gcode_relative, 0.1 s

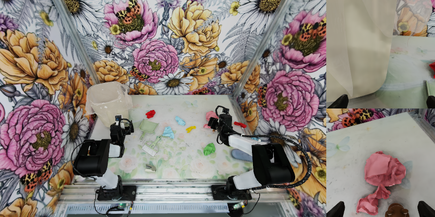R 402 -307 115, 82 -16 -54, -26 -96 -11, 88. L 395 319 114, 96 6 -27, 6 -100 2, 94. Camera -128 56 880, 64 0 -77, 0 -100 -1

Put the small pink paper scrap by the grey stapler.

T1 G91 G1 X1.4 Y3.1 Z1.0 A1.6 B2.1 C-2.9 S86.3
